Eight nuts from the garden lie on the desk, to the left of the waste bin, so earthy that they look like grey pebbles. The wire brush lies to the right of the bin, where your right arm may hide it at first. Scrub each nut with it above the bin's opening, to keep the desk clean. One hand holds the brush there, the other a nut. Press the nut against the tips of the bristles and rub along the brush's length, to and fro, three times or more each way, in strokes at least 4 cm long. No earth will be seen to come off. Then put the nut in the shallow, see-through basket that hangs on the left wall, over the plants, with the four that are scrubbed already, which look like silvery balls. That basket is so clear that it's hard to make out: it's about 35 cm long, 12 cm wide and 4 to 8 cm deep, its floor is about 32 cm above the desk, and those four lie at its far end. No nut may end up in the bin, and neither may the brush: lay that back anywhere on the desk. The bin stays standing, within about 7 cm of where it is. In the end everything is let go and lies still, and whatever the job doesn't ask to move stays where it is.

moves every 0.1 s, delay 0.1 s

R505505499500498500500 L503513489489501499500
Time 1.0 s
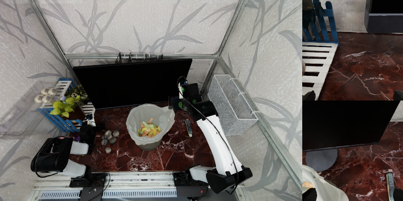C549 R537636366486567573599509510094 L400696373488524596599500512094

R510510498501495499500 L506527478478501499500
R523520495501494498492 L511525464471502498492
R534523493503494498492 L515523454466503498492
R540530492505496497489 L517518447463503497489
R540537492506496496493 L518514443461503498493
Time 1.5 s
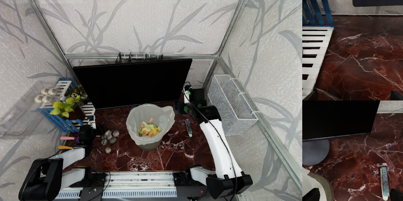C549 R550648363488570570599508509083 L405697363493546589600501507084

R532547492506497496490 L519516437460502498489
R526552493507497496493 L518519431460502499492
R518555493508497496490 L516520428460501500489
R514555494509497495493 L515518427462500501493
R514554495509496495490 L516515430464500502489
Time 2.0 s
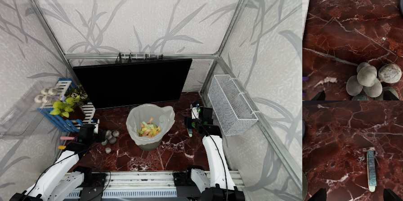C549 R562673355492573568600505506069 L415698345501574567600500498069

R515554496508496495493 L515512433466500502493
R518550496507497495491 L513510442469500503491
R518547495506497495494 L512508449472499503494
R514537495504498497494 L510507461478500503494
R511531494502499498500 L508504471484500502500
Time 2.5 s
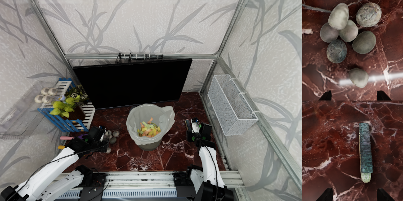C549 R570703347496575566600502504054 L425702323503595532599500489054

R505515500503498499500 L503500483491499501500
R502504503504498499500 L501496491496498501500
R500496506505497499500 L500495496498498500500
R499495505504498499500 L499495497
R499497503503498500500 L499495498
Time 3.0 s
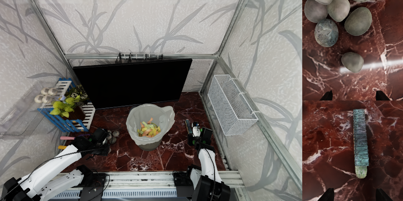C549 R571707346497574567600501504052 L426704319502597525599501488053

R499498502 L499495498
R499499502 L499496499
L499498499
hold
hold
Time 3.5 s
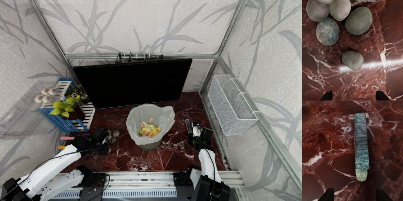C549 R571707347495573568600501506052 L426703319502597524599501489053

hold
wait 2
R503496513507500499500 L501504504
R506492527515500498500 L502509507
R508494533519500498500 L502516510499501500500
R508495536521500498500 L502521512499501500500
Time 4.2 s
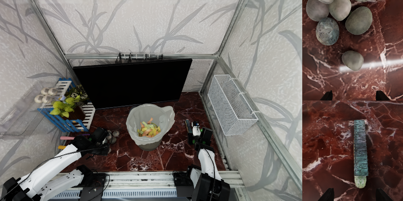C549 R571707350496568573600499507052 L426703319502597525599500490053

R508495534520501499500 L501526511498501500505
R508493534520501499500 L501527510498502500505
R508496531518501499500 L501526510499502499505
R506502526515501499500 L502526510
R504508517510501500500 L502527507501503499500
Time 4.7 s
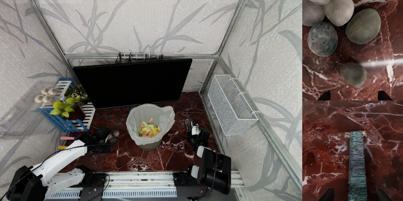C549 R573714358495559581600500507052 L426711323501598520600501492058

R503510511506501500500 L501527505501503500500
R502506510505501500500 L500523504
R502505509503501500500 L500520503
R501504506 L500515504
R501504504501501501500 L500512503500502500500
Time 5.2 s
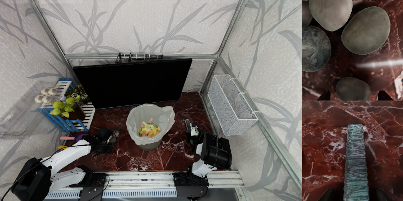C549 R573721360495557582600500507052 L426719324501598519600500491058

R501502503 L499509502
R500500502 L498508500
R500500502 L498506499
L498506498
L498506498
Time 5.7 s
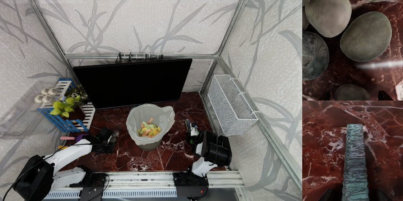C549 R573721361495556583600500507052 L427720325502598520600500492058

L498506498
L498505497
L499504497
L499502498
hold
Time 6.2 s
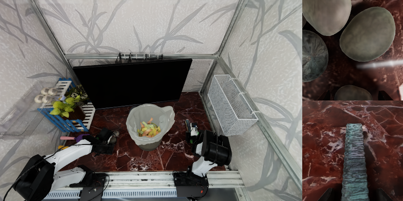C549 R573722361495556583600501506052 L426721325502598519599500490058

hold
hold
hold
R500500501500500500481 L500501500500500500493
R501500502501500499481 L500503501500500500493
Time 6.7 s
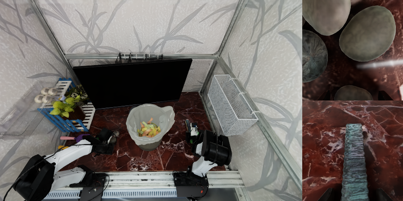C549 R573722361495556583600501506043 L426721325502598519599500489056

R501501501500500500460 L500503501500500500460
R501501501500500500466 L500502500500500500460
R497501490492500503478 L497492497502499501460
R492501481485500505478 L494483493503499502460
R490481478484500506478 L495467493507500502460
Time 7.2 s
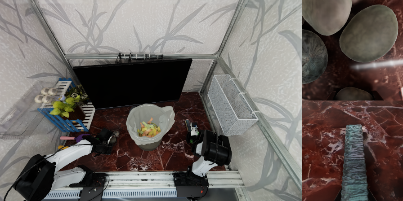C549 R573721361494557582600502506023 L426721325502598520599500490041

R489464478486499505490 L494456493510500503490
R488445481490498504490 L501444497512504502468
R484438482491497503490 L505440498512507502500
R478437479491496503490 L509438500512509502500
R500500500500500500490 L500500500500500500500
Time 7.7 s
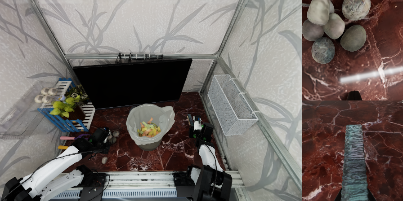C549 R571695360493557582600502508023 L429702325507593536598500482000

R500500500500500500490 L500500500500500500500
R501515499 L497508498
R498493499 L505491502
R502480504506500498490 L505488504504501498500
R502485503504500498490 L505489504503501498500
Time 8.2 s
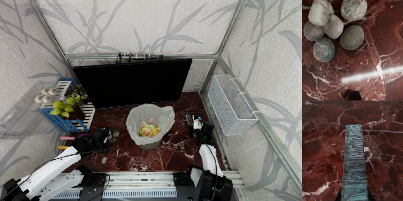C549 R570694359491559580600503509023 L428703324506593535598501482000

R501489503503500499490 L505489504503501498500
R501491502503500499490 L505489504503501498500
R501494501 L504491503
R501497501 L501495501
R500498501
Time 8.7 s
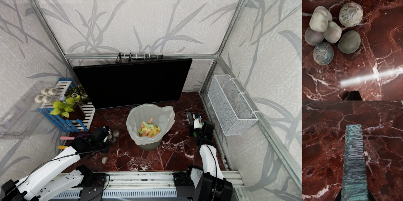C549 R570692359491558581600502509023 L429700325508592538598500481000

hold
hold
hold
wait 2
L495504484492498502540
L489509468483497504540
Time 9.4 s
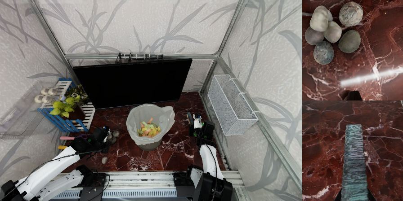C549 R570692359491557581600502509023 L429700324507592537598500481007

L485511456477495505540
L483513450473494506517
L486511458477494505510
L490509467482495504500
L493506479489496502500
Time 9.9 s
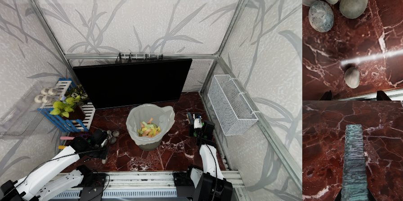C549 R570692359492557582600502509023 L425703311502599514599500484055

L496504487493497501500
L497503492496497501500
L497504494496497501500
L497503495497497501500
L497503495497498501500
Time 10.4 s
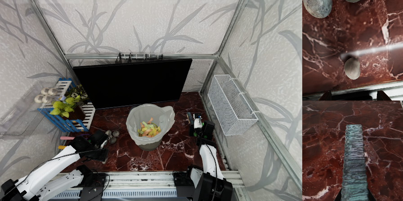C549 R570692359492557582600502509023 L425703309502599510599500484055

L498503496498498501500
L498503497
L499502498
L499502498
L499502499
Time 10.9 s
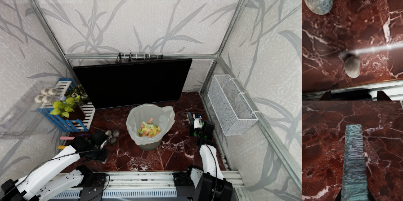C549 R570692359492557582600502509023 L424703308502600509599500486055

L499502499
L499502499
L499502499
hold
hold
hold
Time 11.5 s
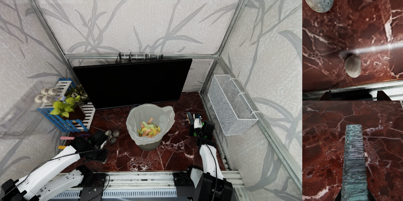C549 R570692359492557582600502509023 L424704308501600508599500487055

hold
L500512502498500500500
L501523503496500500500
L501536504494500500494
L503541506496501499494
L505536508499502498500
L507528509502502497500
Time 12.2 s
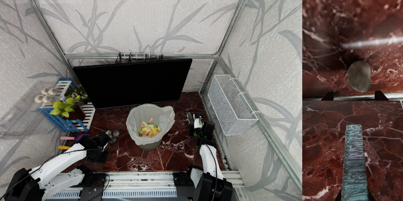C549 R570692359492557582600502509023 L422716305496600497599504489050

L508515513505502496500
L508507513504501496500
L507502510503501497500
L505501507502501498500
L504499505502502498500
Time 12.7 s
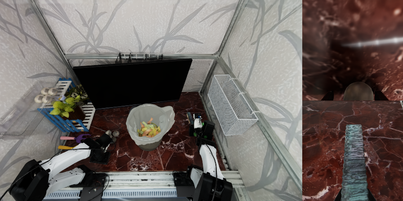C549 R570692359492557582600502509023 L423722307497600497599503488050

L503499504502502498500
L503499503
L502499503
L502499502
L501499502
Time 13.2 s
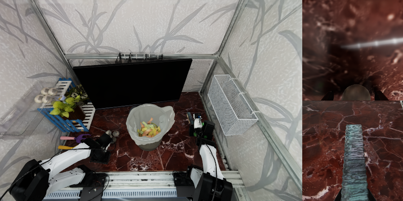C549 R570692359492557582600502509023 L423722308498600498599502487050

hold
hold
hold
L500500500500499500460
L500500500500499500460
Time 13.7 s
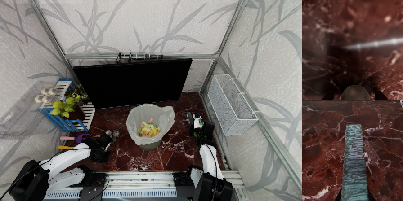C549 R570692359492557582600502509023 L424722308499600499599501487041

L500500500500499500469
L500500500500499500473
L500500500500499500473
L500500500500500500473
R499495495496501501490 L497489499501499501490
R498489490492502502490 L495478498501499503490
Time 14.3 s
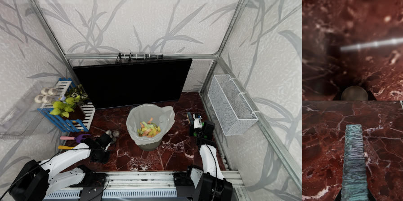C549 R570692359492557582600502509023 L424722308499600499599501487028

R496469488492502502490 L497459504506500503490
R494455486492502502490 L498446509509500503490
R485445483493499502490 L503436511514504502490
R477443479493497502490 L507432509516508503490
R468446476493494501490 L513430507517512502490
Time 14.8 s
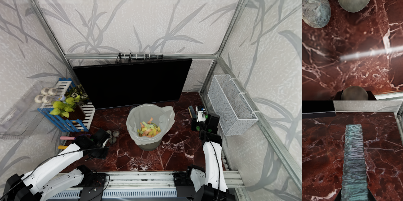C549 R568670359491556582600502509023 L426704313502599514599500484028

R464448474493493501490 L516430508518514502490
R458454473494491500490 L518431509519515500490
R455459474495490500490 L520431509520516499490
R447468474496487500490 L523431510521518497490
R444474476498485500490 L526431511521519496490
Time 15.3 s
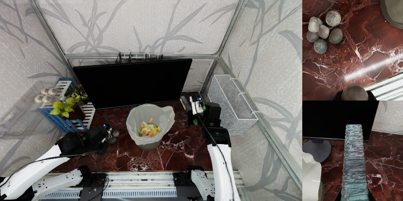C549 R549640353476552582596501528023 L437674316515592537593501462028

R439479477499483500490 L530431512521520494490
R437483479500482500490 L535431514521521493490
R433486481501481500490 L540432516521522492490
R430488482503480501490 L546431519521522490490
R436495484504482502490 L552432522521521488490
